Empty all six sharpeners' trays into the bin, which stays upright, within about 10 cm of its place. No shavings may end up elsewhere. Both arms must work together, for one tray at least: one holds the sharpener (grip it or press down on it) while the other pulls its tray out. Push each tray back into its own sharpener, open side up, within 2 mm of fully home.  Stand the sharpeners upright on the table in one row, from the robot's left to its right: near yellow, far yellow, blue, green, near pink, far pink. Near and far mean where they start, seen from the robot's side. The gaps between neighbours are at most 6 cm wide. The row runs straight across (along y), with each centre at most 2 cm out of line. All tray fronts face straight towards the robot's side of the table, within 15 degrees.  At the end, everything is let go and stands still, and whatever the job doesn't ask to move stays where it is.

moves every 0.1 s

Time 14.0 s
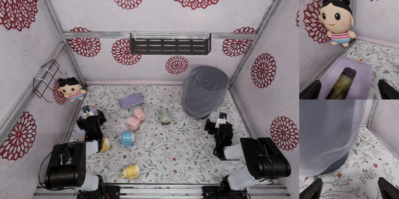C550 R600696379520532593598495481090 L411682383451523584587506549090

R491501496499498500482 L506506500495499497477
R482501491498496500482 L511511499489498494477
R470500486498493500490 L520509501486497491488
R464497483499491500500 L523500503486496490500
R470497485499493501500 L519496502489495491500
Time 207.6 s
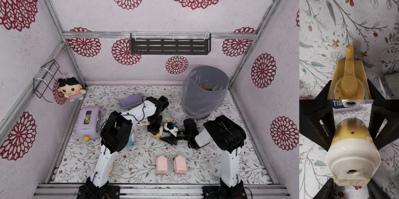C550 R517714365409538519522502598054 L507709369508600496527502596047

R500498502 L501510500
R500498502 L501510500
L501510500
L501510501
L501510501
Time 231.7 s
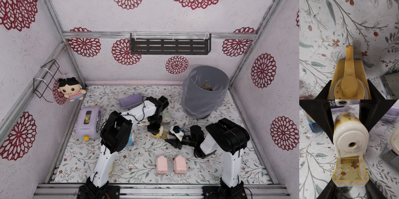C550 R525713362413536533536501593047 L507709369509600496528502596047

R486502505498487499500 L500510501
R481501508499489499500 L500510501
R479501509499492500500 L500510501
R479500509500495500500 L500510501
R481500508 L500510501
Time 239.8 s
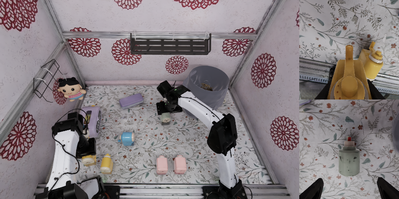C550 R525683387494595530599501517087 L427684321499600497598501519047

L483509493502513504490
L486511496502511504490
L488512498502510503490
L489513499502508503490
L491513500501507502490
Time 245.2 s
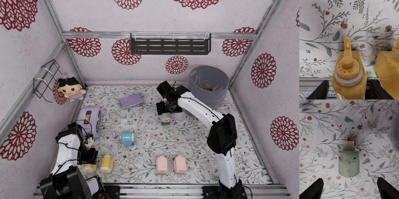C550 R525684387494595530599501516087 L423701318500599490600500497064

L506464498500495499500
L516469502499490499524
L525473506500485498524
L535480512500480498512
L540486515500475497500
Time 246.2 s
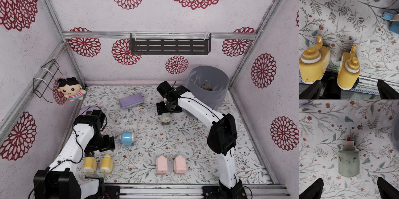C550 R525684387494595530599501516087 L444690328503600491596500529088

L542491523502473496500
L541491523503474496500
L541491523503474497500
L542491523502474497500
L540492523502476496500
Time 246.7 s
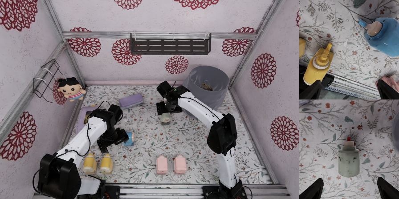C550 R525684387494595530599501516087 L459689335507600493586498551088

L541492523502476496500
L542492522502475496500
L541491522502477497500
L542491522502477497500
L542491522501477497500
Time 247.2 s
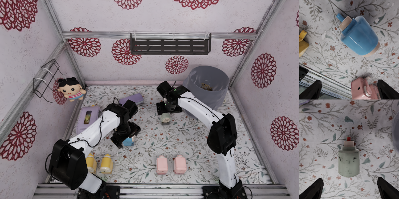C550 R525684387494595530599501516087 L474687343510599497572495570088

L540492520501478497500
L536493518501480497500
L529494514501483497500
L525494512501486498500
L521494511501489498500
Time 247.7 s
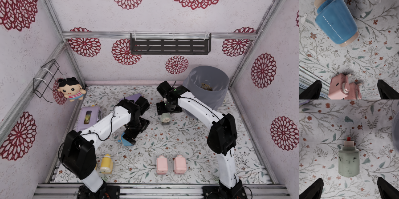C550 R525684387494595530599501516087 L485686349513599500557493582088

L514495508501492499500
L512496506501494499500
L510496505500495499500
L512496506501496499500
L511496506501496500500
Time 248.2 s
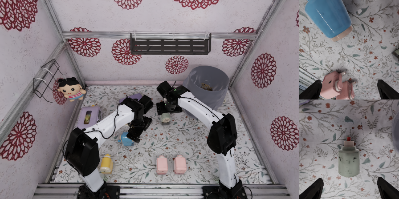C550 R525684387494595530599501516087 L489685351514599501552492585088

L511496505501496500500
L511496506501497500500
L509497505501497500500
L506497504
L504497503
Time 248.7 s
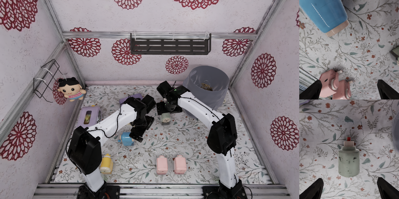C550 R525684387494595530599501516087 L492685352514599501550492586088

L504497503
L503497503
L503497503
L502498502
hold
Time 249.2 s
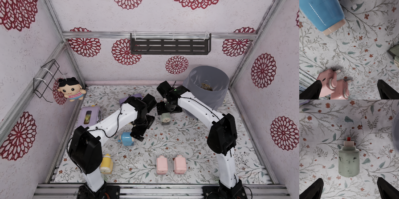C550 R525684387494595530599501516087 L493684353514599502549491587088

hold
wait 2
R497508503
R495516507501499501500
R494526510
R494534512
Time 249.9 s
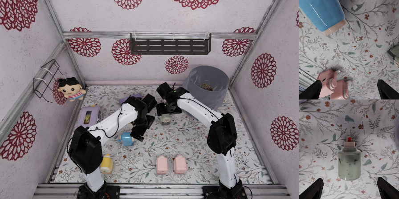C550 R525687387494595530599501516087 L493685353514599502549491587088

R493536514
R493536515
R494533513
R496528512
R497524511
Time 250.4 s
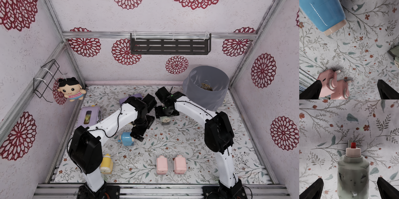C550 R523696390493595531599502517087 L492685353514599502549491587088

R499521510
R500521508
R501521507499500498500
R501521506
R501521506
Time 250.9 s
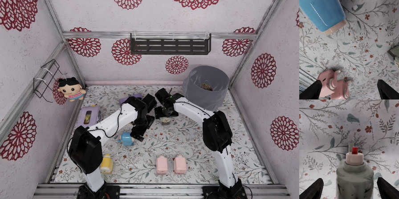C550 R522700391493595531599502517087 L492685353514599502549491587088

R501518506
R502515505
R502515504
R503514503
R503513503
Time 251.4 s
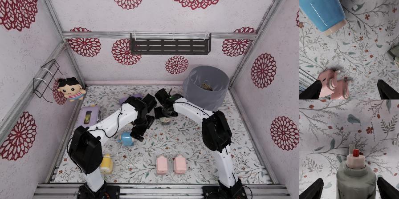C550 R522701392492595531598502517087 L492685353514599502549491587088

R503513503498500498491
R502513503498500498491
R502511503498500498482
R501504503500500499482
R499497503501500500482
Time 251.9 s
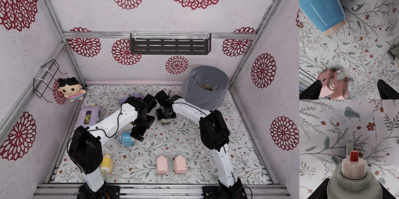C550 R523706392495596528599500517062 L492685353514599502549491587088

R498494503502500501482
R498494503502500501482
R498495502501500501482
R498495502501500501491
R499495502501500501491
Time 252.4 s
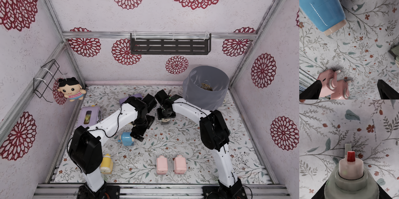C550 R523705392494595529599501517057 L492685353514599502549491587088

R500497501501500500491
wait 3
R501492498500500500490
R502485497499500499490
R501477498499497499490
R499470499500494500490
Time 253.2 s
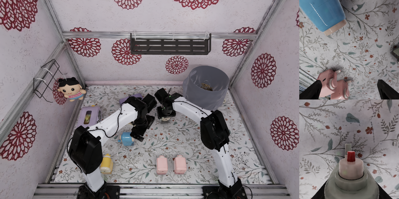C550 R522701393494595530598500518057 L492685353514599502549491587088

R498475496500489500490
R497482492500485500490
R495486486499479501490
R492485483500476502490
R491487479500473502490
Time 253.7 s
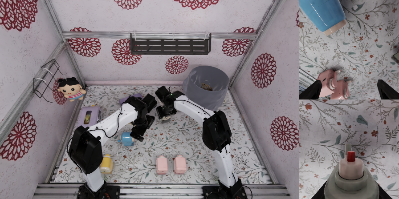C550 R521698391490596527593499538057 L492685353514599502549491587088

R488489479501471503490
R486491478501470503490
R485492478501470503490
R484492478501470503490
R483491477501470504490
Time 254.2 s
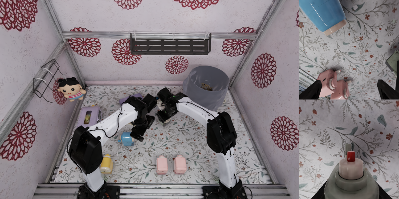C550 R520697385482596522576499565057 L492685353514599502549491587088

R483493477501470504490
R483495477500472504490
R486500481500476504490
R487502484500480504490
R490502487500484504490
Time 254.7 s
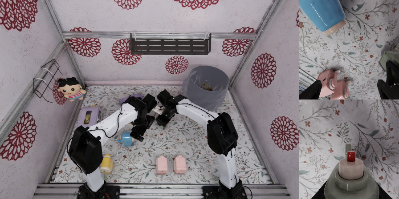C550 R517699380477596515555500584057 L492685353514599502549491587088

R491501490500488504490
R492502491500491504490
R493504491499493504490
R494505491498494503490
R494503491498496503490
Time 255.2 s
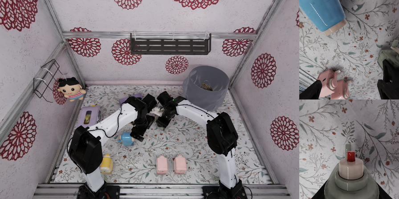C550 R516701379475596514548499588057 L492685353514599502549491587088

R494501492498497503490
R495501492498498503490
R495501491498498503490
R495501491498498503490
R495501491498498503490
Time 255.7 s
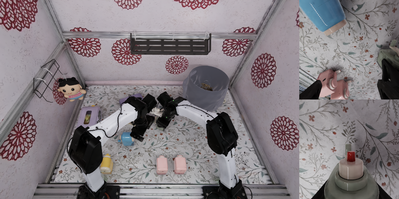C550 R516702379475596513547500588057 L492685353514599502549491587088

R495498493498498503490
R495495496499498503490
R497494498
R498495500
R500496500
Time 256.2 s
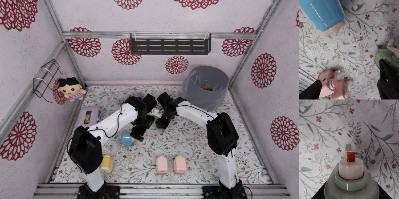C550 R515702377472595511545503589057 L492685353514599502549491587088

hold
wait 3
R500504501
R500508502501501500490
R500511502
R500514501
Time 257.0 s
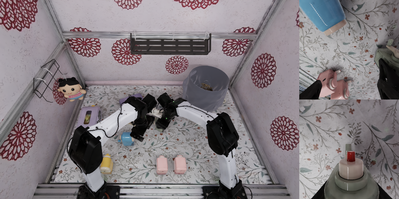C550 R515703377471595512545503589057 L492685353514599502549491587088

R500512501
R500512502
R500512501
R500511500
R500510500499501499521
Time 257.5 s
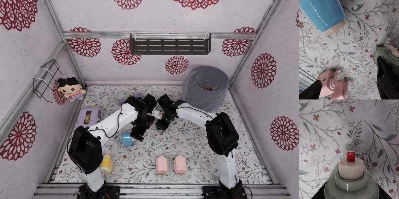C550 R515705377471595513545502589059 L492685353514599502549491587088

R500508500499501498521
R501507500499501498515
R501507500
R501507500
R501507500
R505499497
R509491495498500497500
R512482494498500498500
